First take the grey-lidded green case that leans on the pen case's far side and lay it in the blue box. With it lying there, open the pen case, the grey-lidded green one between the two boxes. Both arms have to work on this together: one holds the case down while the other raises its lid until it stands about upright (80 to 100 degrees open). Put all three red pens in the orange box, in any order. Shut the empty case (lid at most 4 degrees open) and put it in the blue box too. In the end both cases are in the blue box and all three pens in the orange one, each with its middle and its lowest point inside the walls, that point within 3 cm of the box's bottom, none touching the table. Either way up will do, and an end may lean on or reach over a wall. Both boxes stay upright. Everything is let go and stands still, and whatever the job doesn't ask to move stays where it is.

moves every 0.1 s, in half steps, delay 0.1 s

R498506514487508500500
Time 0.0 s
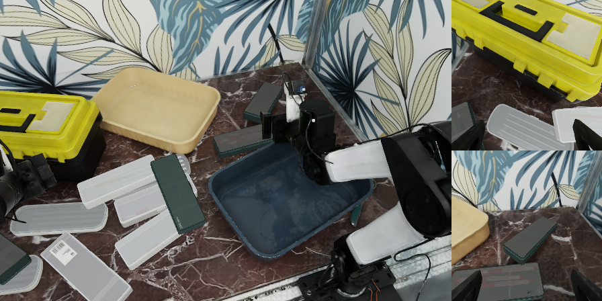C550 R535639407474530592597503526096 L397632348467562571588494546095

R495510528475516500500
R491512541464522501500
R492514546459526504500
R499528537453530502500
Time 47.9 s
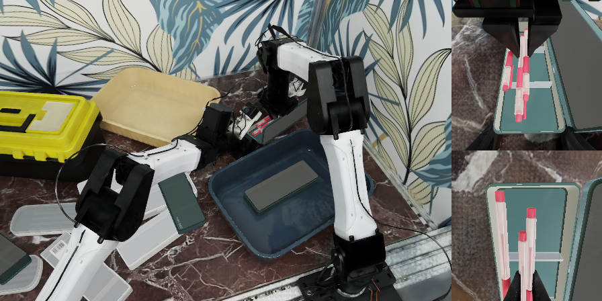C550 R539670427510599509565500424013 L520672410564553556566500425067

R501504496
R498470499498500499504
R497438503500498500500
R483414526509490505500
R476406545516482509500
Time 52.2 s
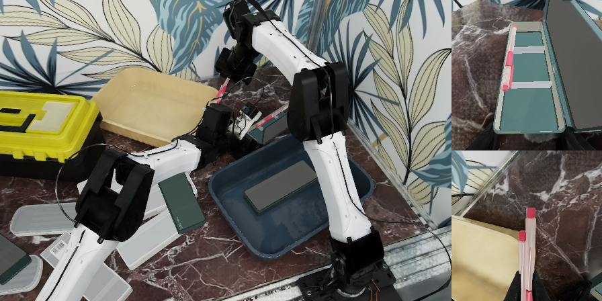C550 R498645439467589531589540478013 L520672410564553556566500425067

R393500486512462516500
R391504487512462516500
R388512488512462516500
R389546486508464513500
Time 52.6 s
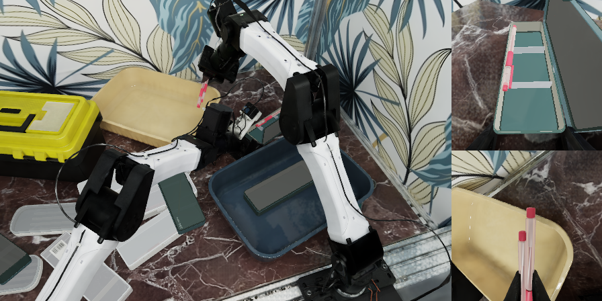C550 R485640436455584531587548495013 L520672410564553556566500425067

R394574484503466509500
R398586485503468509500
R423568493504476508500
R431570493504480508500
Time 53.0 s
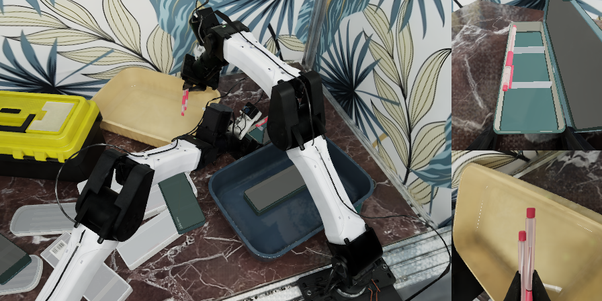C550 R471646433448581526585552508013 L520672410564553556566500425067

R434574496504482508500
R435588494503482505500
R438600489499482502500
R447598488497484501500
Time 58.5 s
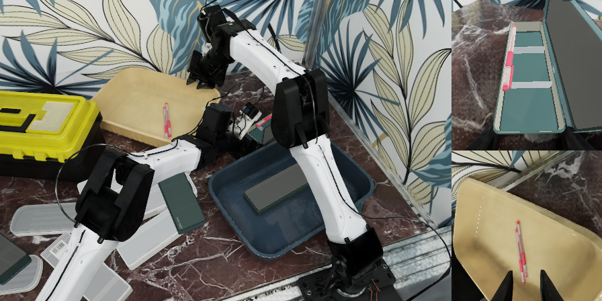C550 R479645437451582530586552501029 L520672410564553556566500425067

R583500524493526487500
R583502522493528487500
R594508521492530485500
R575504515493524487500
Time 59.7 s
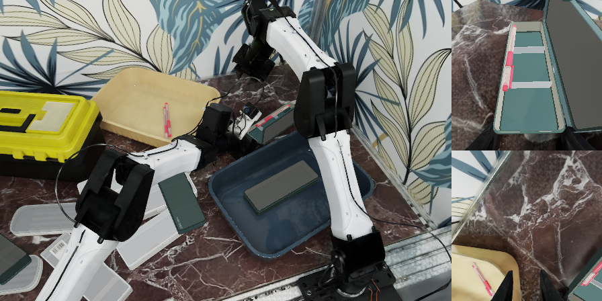C550 R515646445479592534584534459029 L520672410564553556566500425067

R585542443468540473500
R592540434467544471500
R592536432467544471500
R585528436471540472500
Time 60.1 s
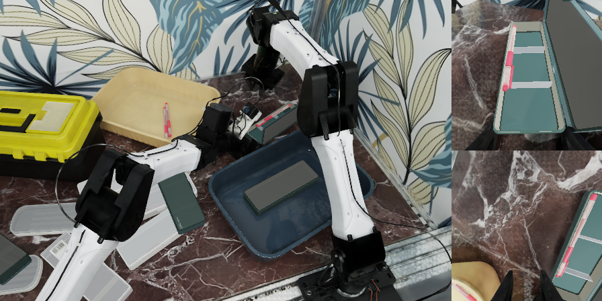C550 R525652438493597523578519441029 L520672410564553556566500425067

R571524447476532476500
R555530457481524479500
R542532467486516485500
R533534475489510488500
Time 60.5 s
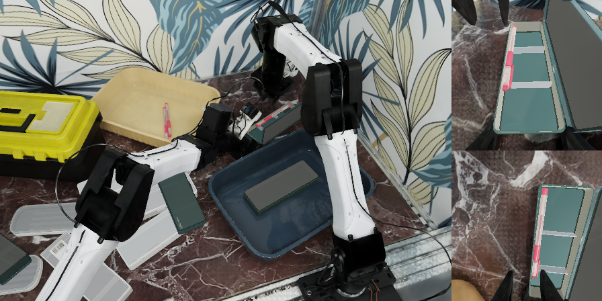C550 R533657432504599513570507429029 L520672410564553556566500425067

R528530484493508489500
R526522489497508491500
R523516493499506491500
R523514493499506491500
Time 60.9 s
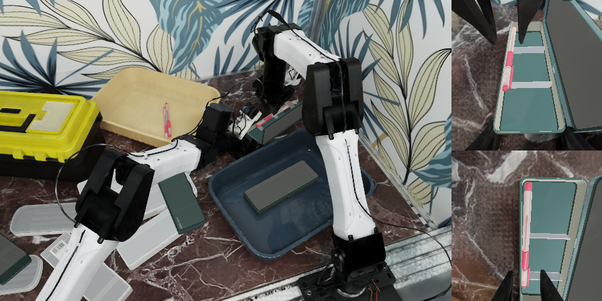C550 R535662429506599509568502427029 L520672410564553556566500425067

R523514493499506491500
R524516491497504491500
R524512491497504491500
R521508494497504491500
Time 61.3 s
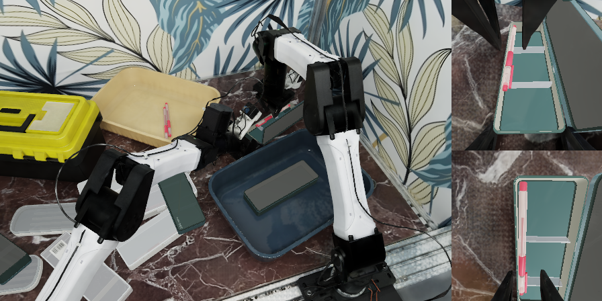C550 R535664428507599509567502426029 L520672410564553556566500425067

R521504494497504491500
R521502494496502492500
R519502493496502492500
R519502493496502492500
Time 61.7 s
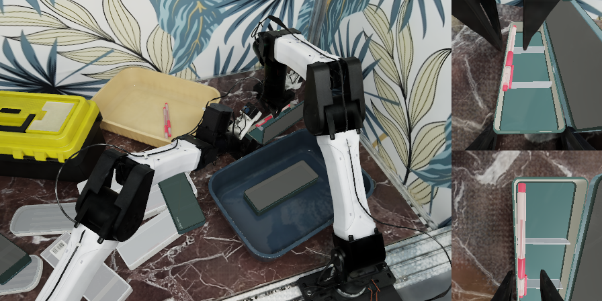C550 R536664429507599509566502425029 L520672410564553556566500425067

R517502493498502493500
R510502495497500495500
R506502494
R504502495
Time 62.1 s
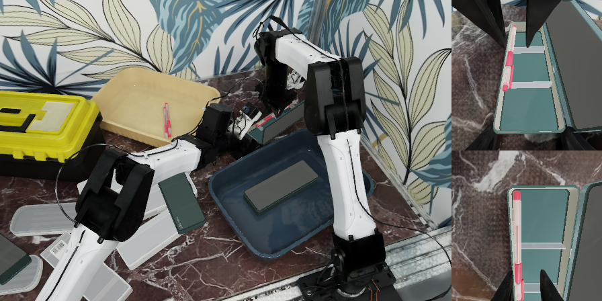C550 R538664429510599509566500425029 L520672410564553556566500425067

R502502494
hold
hold
hold
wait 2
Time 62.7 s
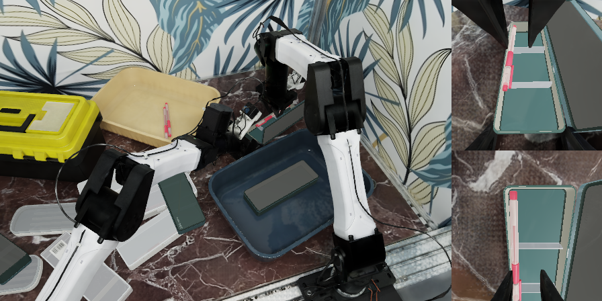C550 R538665428510599508566499425029 L520672410564553556566500425067

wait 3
R499500502
R502504501
R502508501
R501514503
R498514508
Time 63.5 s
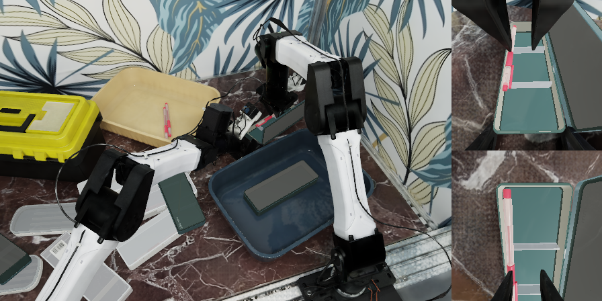C550 R539666427511599506566497425029 L520672410564553556566500425067

R497516510
R495516509
R495516509
R495510509
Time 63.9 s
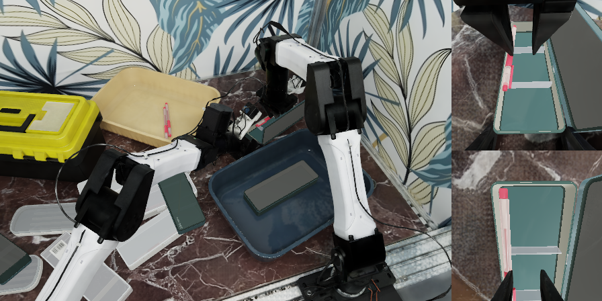C550 R539668427511599506566497425029 L520672410564553556566500425067

R495506509
R498504506504500501482
R501504504504500501482
R504500501504500501490
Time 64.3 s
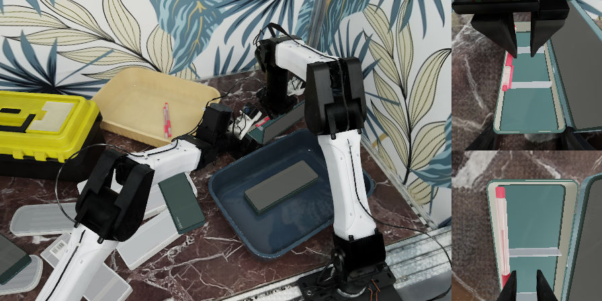C550 R539669426511599506566497425017 L520673410564553556566500425067

R504494501
R506492502
R506492502
R503490503
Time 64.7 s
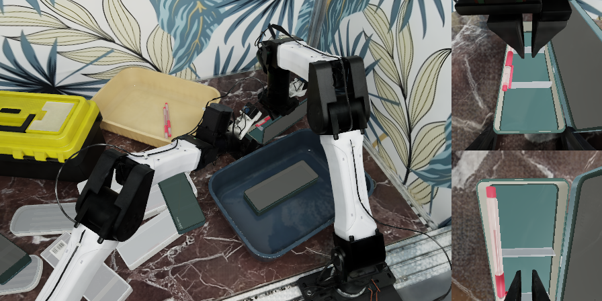C550 R540669425511599506565497424012 L520673410564553556566500425067

R500488506
R498472508
R498456508
R491460514504498501517
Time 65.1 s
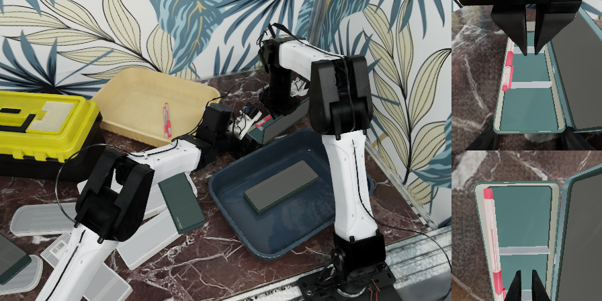C550 R541667425511599506565498424012 L520672410564553556566500425067

R488468519504498501517
R486486517502498501510
R488506511
R489524507
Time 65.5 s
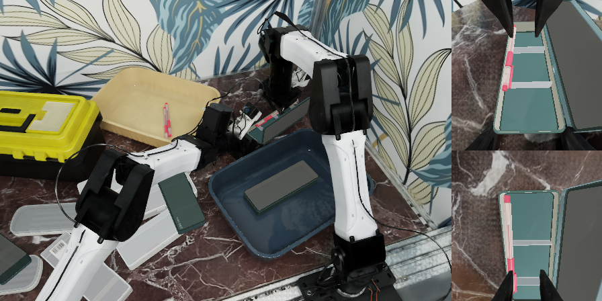C550 R540661427510599510565501424029 L520672410564553556566500425067

R490536505
R492538506
R492538506
R492536506
R492534506
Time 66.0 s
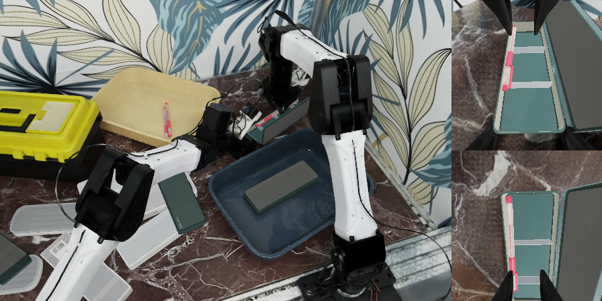C550 R540660427510599510565501424029 L520673410564553556566500425067

R492534506
R492530504
R492516504
R492502506
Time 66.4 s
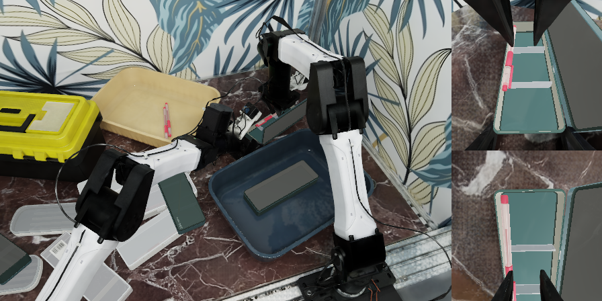C550 R540665427511599507565498424029 L520673410564553556566500425067

R494494506
R497496503
hold
hold
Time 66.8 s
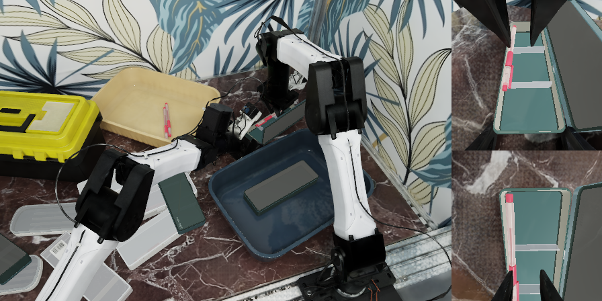C550 R539665428510599508565499424029 L520673410564553556566500425067

hold
R497500501500502500500
R494498505
R494502505
R496508501
R499516496
R501522496
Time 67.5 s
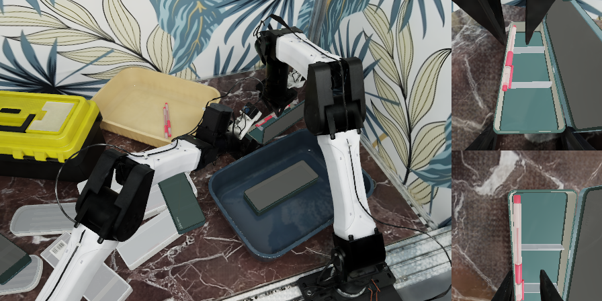C550 R538664429510599510566501424029 L520673410564553556566500425067

R502528494
R502534492494504498500
R503532490494504498500
R503530490
R503522490
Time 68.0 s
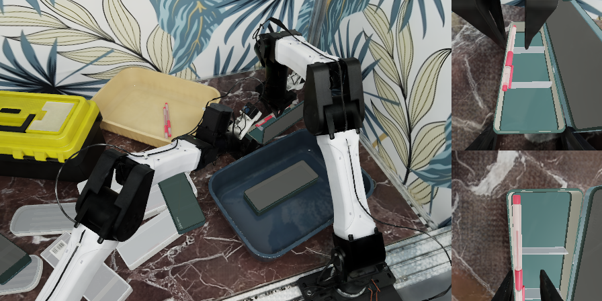C550 R538666430510599509565500424029 L520673410564553556566500425067

R502518492
R503514490496502499483
R506514487496502499483
R510512482496502499490
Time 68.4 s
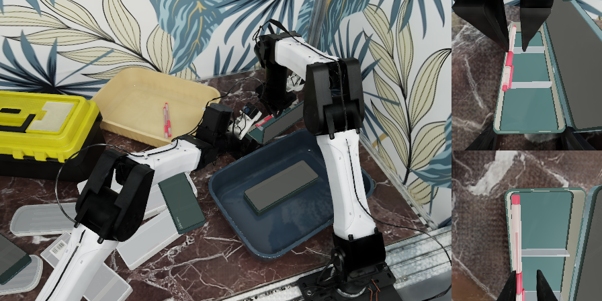C550 R538667429510599509565500424017 L520673410564553556566500425067

R512508481
R515504478
R515502478
R515496478
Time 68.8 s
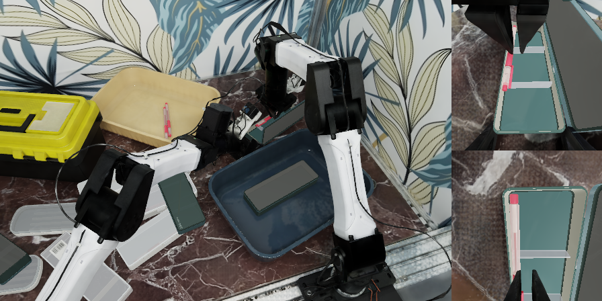C550 R538668429510599511565502424012 L520673410564553556566500425067

R515492478494502498500
R515474478492502498500
R515456478492502498500
R509458484492502498517
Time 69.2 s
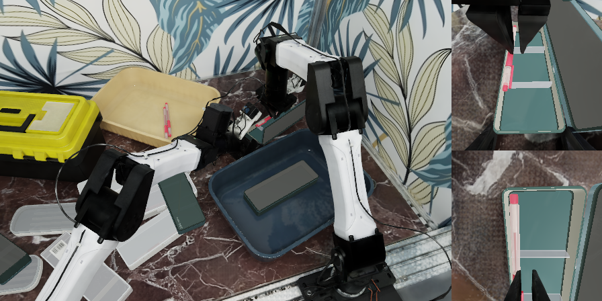C550 R538668429510599510565501424012 L520673410564553556566500425067

R503464497496502499517
R501478503498502499509
R503502497
R502522492492502498500
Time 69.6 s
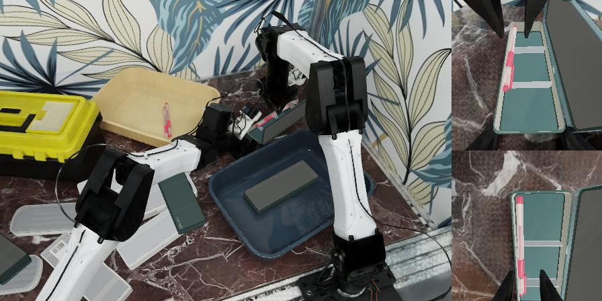C550 R538661430509599511565503424028 L520673410564553556566500425067

R502528492492502498500
R502520494494502498500
R501510496
R501506496
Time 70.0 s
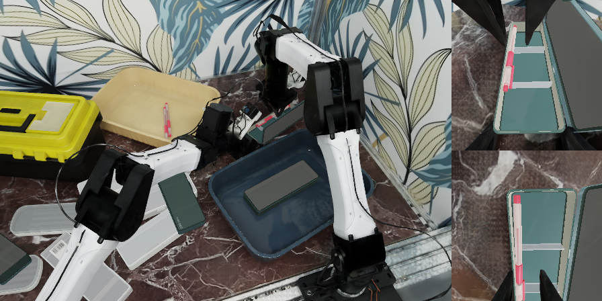C550 R538664429510599509565500424028 L520673410564553556566500425067

R501504496
R501504496
R501504496
R501504496
R501504496
hold
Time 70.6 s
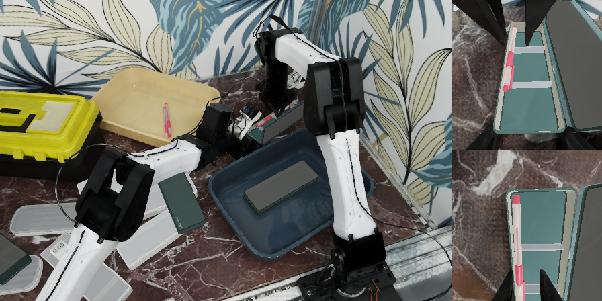C550 R538664429510599509564500423028 L520673410564553556566500425067

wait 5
R501500498
R499498496
R499500496
R501504496
R501510496
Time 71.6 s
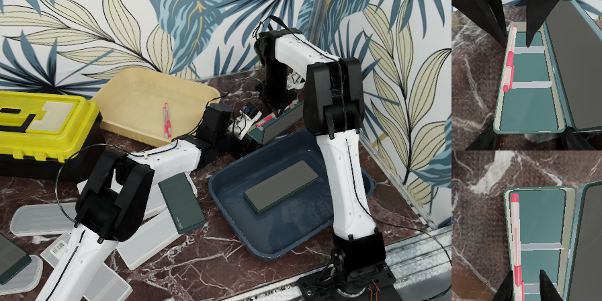C550 R538665429510599508564499423028 L520673410564553556566500425067

R503514497
R502516501
R501516504
R500512506
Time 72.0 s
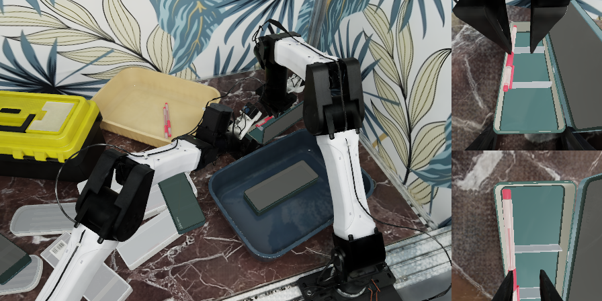C550 R538667427511599506564497423028 L520673410564553556566500425067

R500510506
R501508504
R502508501
R503508499502500501483
